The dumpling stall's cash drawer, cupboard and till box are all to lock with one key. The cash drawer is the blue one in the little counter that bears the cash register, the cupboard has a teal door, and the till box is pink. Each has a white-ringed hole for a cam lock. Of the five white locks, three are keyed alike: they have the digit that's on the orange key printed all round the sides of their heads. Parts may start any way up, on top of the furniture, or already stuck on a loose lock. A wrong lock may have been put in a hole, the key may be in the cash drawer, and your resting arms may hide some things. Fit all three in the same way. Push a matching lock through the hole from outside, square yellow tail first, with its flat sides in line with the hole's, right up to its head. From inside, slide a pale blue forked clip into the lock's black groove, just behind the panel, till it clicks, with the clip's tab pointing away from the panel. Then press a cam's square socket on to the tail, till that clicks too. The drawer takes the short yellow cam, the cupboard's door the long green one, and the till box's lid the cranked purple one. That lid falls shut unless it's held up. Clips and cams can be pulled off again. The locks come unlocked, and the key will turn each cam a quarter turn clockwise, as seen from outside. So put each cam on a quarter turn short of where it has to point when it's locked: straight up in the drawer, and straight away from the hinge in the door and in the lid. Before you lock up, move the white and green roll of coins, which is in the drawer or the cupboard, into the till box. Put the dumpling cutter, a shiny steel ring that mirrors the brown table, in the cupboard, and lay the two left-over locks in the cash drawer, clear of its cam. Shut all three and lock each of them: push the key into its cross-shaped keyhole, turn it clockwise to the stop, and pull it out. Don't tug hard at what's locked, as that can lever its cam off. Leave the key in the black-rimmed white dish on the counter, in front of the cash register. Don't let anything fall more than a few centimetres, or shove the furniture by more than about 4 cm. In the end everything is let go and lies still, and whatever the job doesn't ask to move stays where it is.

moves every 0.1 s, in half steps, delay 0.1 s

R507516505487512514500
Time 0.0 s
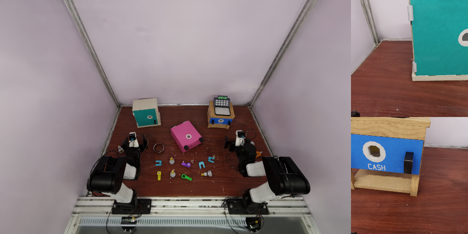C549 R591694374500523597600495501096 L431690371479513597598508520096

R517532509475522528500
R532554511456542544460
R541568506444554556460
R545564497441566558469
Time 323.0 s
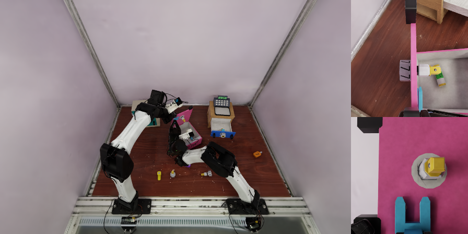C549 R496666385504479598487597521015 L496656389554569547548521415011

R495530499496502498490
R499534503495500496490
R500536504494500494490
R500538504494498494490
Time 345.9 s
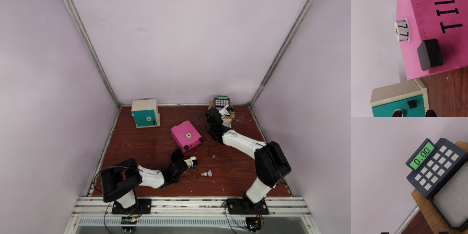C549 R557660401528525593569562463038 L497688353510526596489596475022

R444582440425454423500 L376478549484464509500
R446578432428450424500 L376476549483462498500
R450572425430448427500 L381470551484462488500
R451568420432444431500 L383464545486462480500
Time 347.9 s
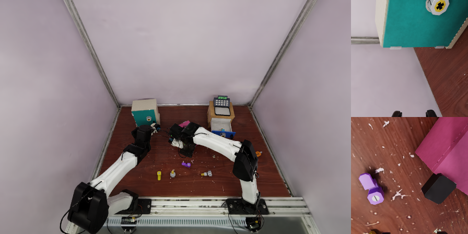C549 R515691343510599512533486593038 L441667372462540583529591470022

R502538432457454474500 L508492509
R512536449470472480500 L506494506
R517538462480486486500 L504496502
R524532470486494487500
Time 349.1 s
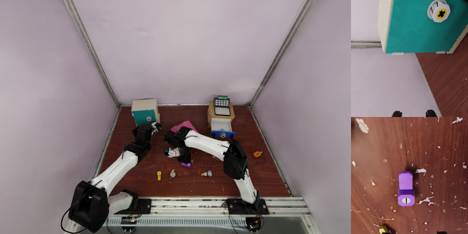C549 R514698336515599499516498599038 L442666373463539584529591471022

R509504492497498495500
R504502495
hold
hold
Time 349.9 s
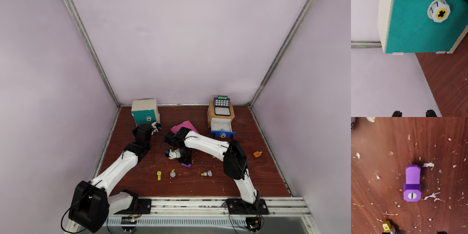C549 R515699334518598497515500599043 L442666373463539584529591471022

R493550511505502509507
R490548515507502512500
R485532518508502514500
R485522518508502514500
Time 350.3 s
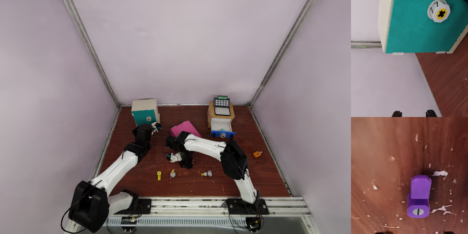C549 R518708332520598496514501599050 L442666373463539584529591471022

R485514518507502512500
R490512515506502510500
R492506514505502509500
R494506513505502509500
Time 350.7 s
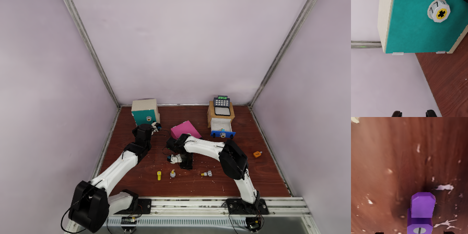C549 R518711332519598497514501599050 L442666373463539584529591471022

R495506512504502507500
R497508511503502505500
R497506511503502505500
R495502512504502507500
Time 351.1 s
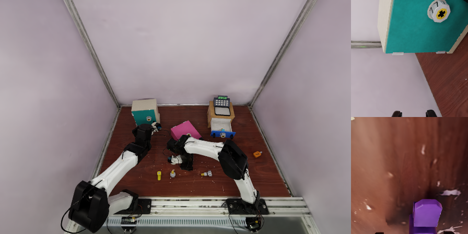C549 R518713332520598496514501599050 L442666373463539584529591471022

R495500512504502507500
R494498513504502507500
R492494514504502507500
R492494514504504507500
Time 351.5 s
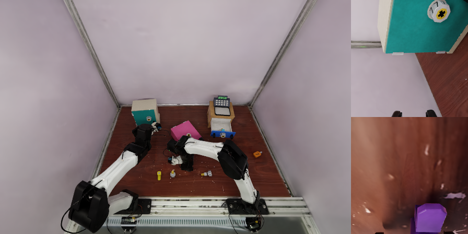C549 R518714332520598496513501599050 L442666373463539584529591471022

R492494514504504507500
R493494511504502507500
R493492508503502505500
R496492505
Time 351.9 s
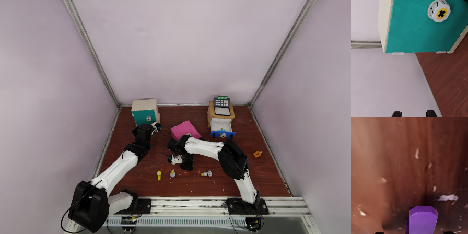C549 R518714333518598497514500599050 L442666373463539584529591471022

R497492502
R497492502
R498492501
R498494501
R498496501
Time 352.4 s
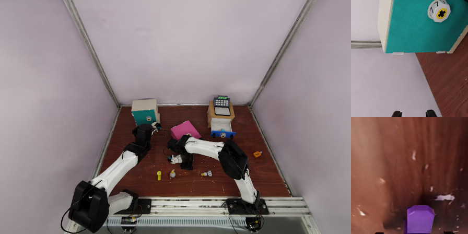C549 R518714333517599498514500599050 L442666373463539584529591471022

hold
hold
hold
R500500500500500500460
R500500500500500500460
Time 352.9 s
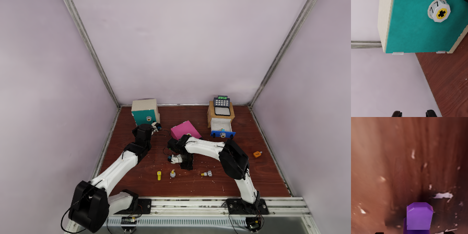C549 R518713333517599498514500599031 L442666373463539584529591471022

R500500500500500500470
R500500500500500500480
R500500500500500500480
R500500500500500500480
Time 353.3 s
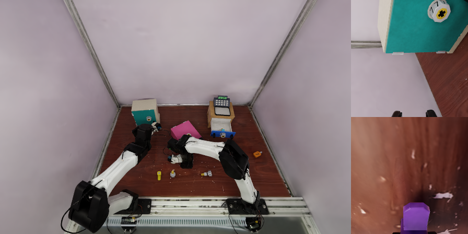C549 R518713333517599498514500599021 L442666373463539584529591471022

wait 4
R510472494498504497490
R522442487496506493490
R518432499499508498490 L520516491497514502500
R514432513505510504490 L541532483490526503500
R536444530507520508490 L576546476488548507513
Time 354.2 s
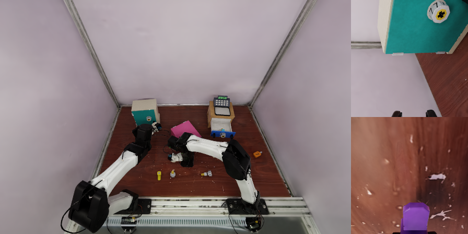C549 R518705334515599499516499599021 L444667373466540585528591469022

R559456542505528509490 L603554470486564508513
R589454557509540511490 L624566467483576510507
R605454566512546512490 L638572463484582512500
R608450574519550517490 L642568454485586511500
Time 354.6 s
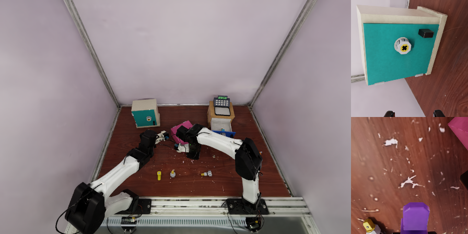C549 R530696343508600502535496594021 L461676368492546588512588455035

R603446581526550522490 L642564445490588511500
R602446580530550524490 L638556438495588507500
R601444578535550524490 L636550432497588506500
R591450561534544522490 L632546428500586504500
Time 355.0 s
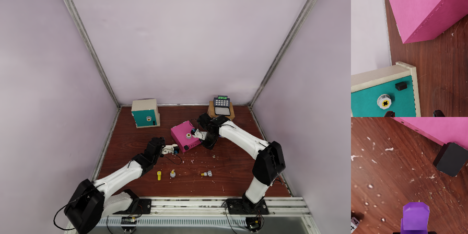C549 R550686356499599516561488578021 L482685359526552581488586450035

R581454543530538520490 L625542425503584505500
R563466526524530514490 L603540431505572504500
R550472517519522510490 L585534439506564503500
R524496514509510504490 L564524463507546500500
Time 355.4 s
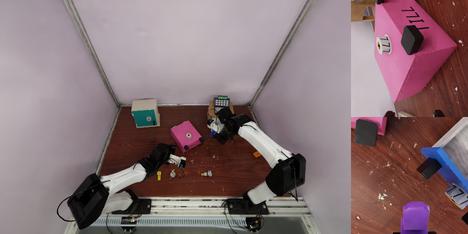C549 R563678360496596529575484564021 L497690351550553569471585456035

R507518512502502499490 L553518480509534499500
R498524513 L544510500508522498500
R494524510 L542502513505514497500
R495520512 L530494512505510497500
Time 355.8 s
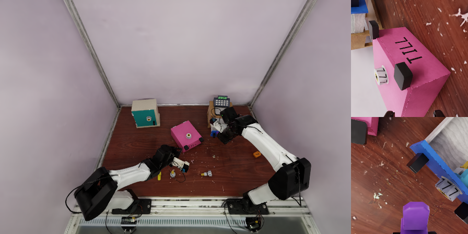C549 R565677360496595531576483562021 L505694349558553562464585461035

R495520512 L524482509506508494500
R495520512 L516484500506508494500
R494520510 L511492496505508497500
R496518509 L511494496503508498500
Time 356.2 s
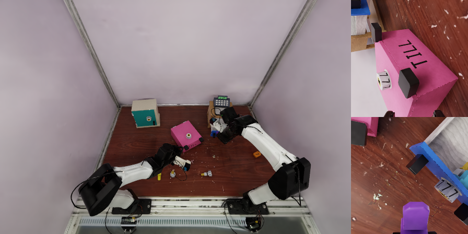C549 R565678361496595531576483562021 L506693351559552562465586462035

R499514505 L511494496503508498500
R500506504 L509496495503506498500
L505498497
hold
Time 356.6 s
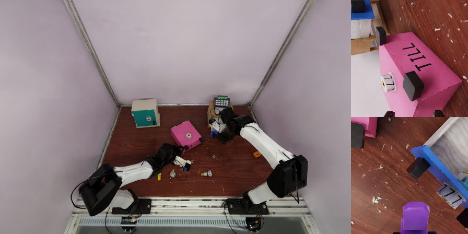C549 R565680362496595531576483562021 L508692350561550562465587465035

L499504498
L496508498
L496508498
L496508498
L496508498
L496508498
L496508498
L496506498
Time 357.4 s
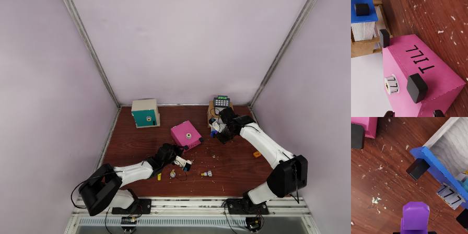C549 R565680362496595531576483562021 L508692350562549561465587466035

L497504499
hold
hold
L508506514500496500500
L518510527504492500500
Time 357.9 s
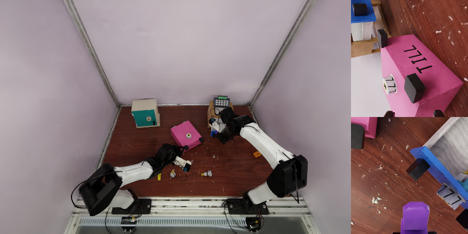C549 R565680362496595531576483562022 L508692350561550561465587465035

L525512532504492500500
L532500535505494497500
L534482538508496491500
L534476538507496489500
